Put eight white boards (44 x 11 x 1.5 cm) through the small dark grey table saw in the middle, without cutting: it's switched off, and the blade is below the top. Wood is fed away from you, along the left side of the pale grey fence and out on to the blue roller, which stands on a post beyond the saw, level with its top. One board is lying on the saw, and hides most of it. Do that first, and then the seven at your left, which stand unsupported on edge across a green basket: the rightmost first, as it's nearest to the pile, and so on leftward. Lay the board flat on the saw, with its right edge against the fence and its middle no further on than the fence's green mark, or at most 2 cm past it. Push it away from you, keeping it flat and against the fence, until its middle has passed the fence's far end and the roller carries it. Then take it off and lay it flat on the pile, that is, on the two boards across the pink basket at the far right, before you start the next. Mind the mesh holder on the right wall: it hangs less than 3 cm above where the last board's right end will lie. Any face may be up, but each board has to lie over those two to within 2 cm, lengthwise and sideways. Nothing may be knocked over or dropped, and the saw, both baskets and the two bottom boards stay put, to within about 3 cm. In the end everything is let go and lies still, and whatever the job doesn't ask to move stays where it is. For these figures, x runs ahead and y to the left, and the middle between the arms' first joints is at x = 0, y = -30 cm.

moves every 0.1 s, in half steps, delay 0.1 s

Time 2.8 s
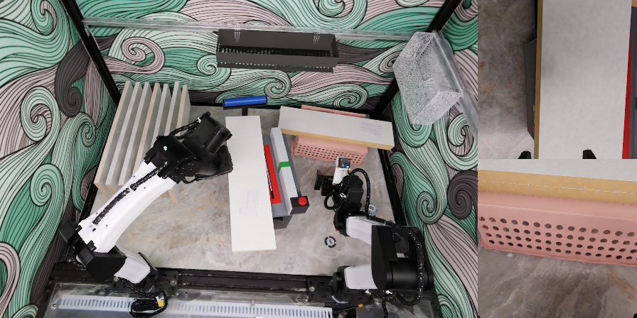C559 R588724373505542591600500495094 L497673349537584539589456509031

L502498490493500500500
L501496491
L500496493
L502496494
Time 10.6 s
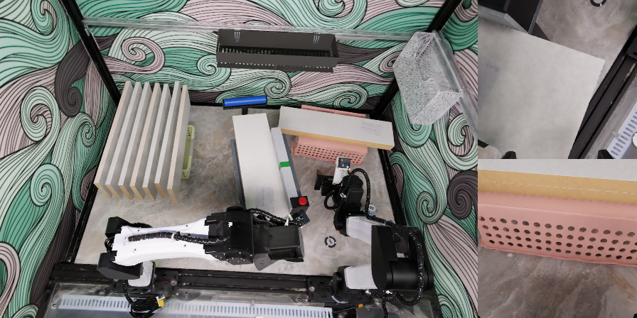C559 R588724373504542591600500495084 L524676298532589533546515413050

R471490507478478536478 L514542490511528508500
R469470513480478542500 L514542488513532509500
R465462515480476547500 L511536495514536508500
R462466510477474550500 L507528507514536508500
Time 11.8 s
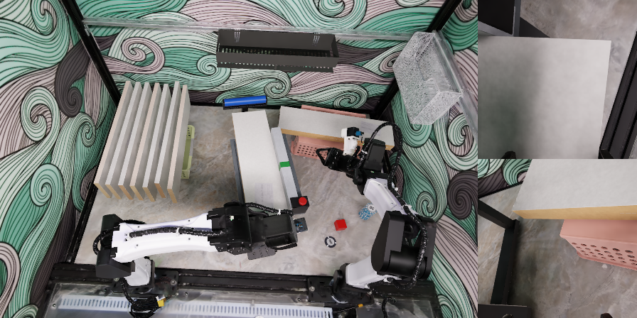C559 R576708385450550571580558516053 L523687306532589532521526406050

R445456515472474554500 L498492569
R445456515473474552500 L498492569504504498500
R441456515473472552500 L501492569504506498500
R440454516472472554500 L502492570504506498500
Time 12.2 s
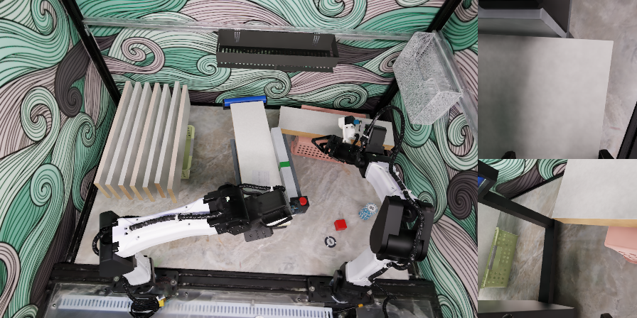C559 R570702390432543560563576516053 L521686316531590532522526406050

R434452515475472553500 L504494571
R430450512475470553500 L507494571
R429448514475470553500 L510494573
R430444520481470552500 L513494575
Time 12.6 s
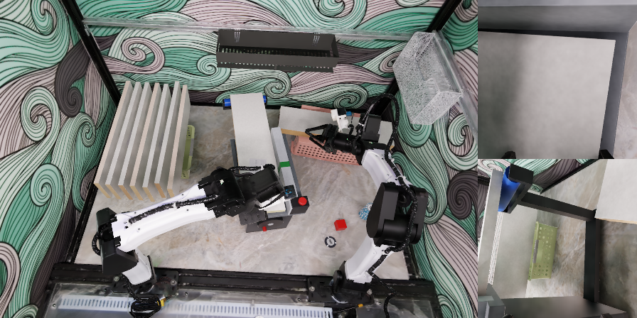C559 R562696395418531547541590512053 L519686326530590532521526406050

R431444518482472551500 L513494575
R430444517486472549500 L513494575
R429446514487474542507 L513494575
R429450511490476539507 L515494576
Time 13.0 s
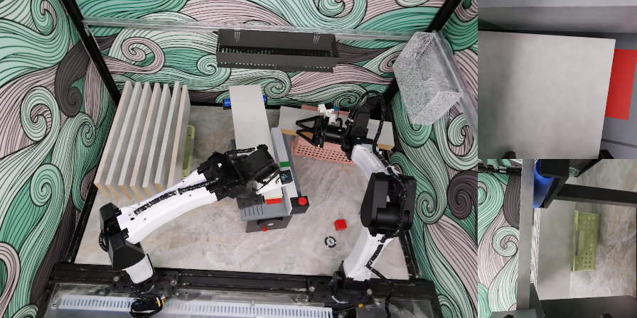C559 R552691399408514535517598505054 L518686336530590532521526406050

R424466503490478532500 L512494577502502497500
R422482497489480526500 L511496578
R420498496491472516500 L510496570504500498500
R421504498493464507500 L506498561
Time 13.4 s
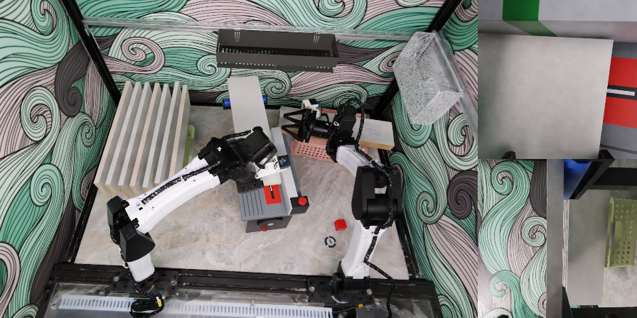C559 R539688400403501525502600500059 L517686347531590532522526406050

R429498507498464503500 L505492538
R437490510502468501500 L505486521501500498500
R456494504500480500489 L505472503
R473504501497488500489 L506464495
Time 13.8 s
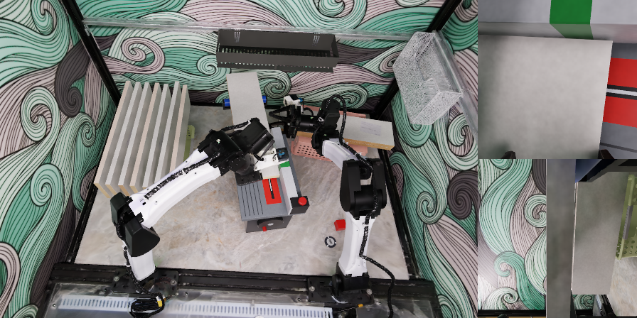C559 R528687402400499509499600501057 L517684351531589533522527406050

R484510499496494499493 L508466489
R489510502 L504480483
R491506503 L505492482493500503500
R489506505 L507500483492498504500
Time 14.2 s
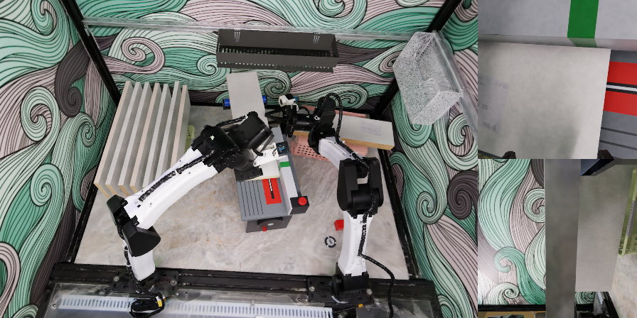C559 R525687401400499507499600500049 L516677350533587536522530407050

R489506505 L508498486493498503500
R489506505 L508496489494498501500
R489508505 L508496489494498501500
R489506505 L508496489494498501500
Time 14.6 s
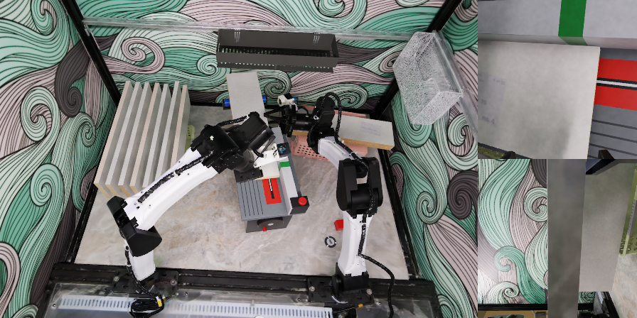C559 R525687401400499506499600500049 L516675349532588536522530407050

R492508504 L509500491493498500500
R494508505 L509506494493498500500
R495508507 L511512495494498501500
R495508507 L511510498494500501500
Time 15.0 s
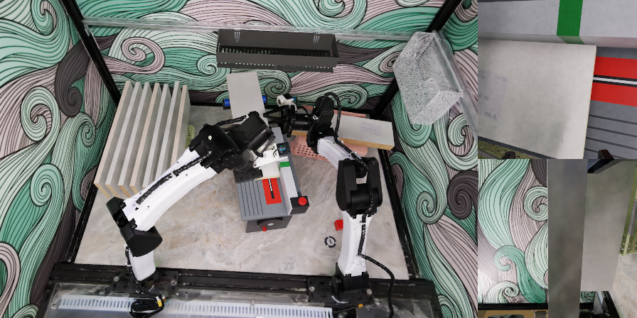C559 R524687401400499505499600500049 L516673348532588536522530407050

R495506504 L511510498494500501500
R497504500 L511510498494500501500
L511510498
L507506497
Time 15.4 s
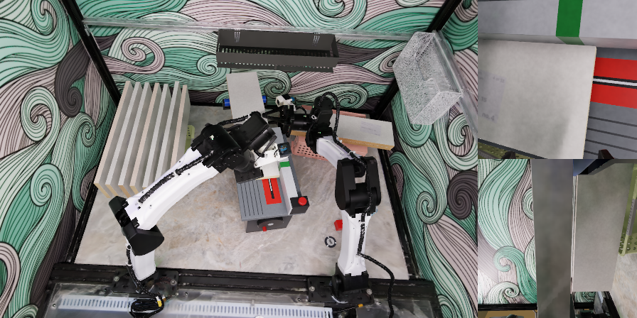C559 R523688402400499505499600499049 L516674348531588535522529407050

L504500498
L504496498
L504498498
hold
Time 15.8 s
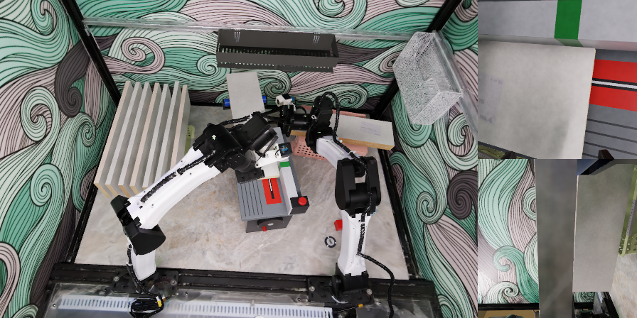C559 R523688402400499505499600499049 L517674348531589535523529407050

hold
hold
hold
R500500500500500500460
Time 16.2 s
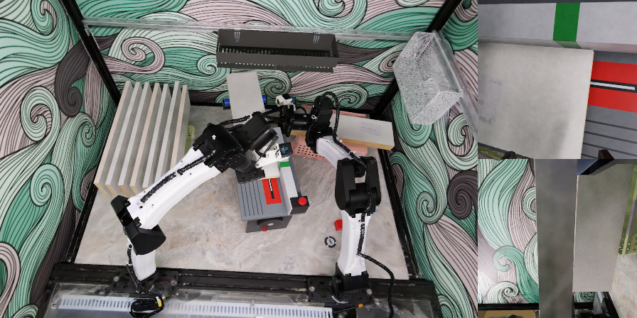C559 R523688402400499505499600499049 L517674347531589534523528407050

R500500500500500500460
R500500500500500500472
R500500500500500500485
R500500500500500500485
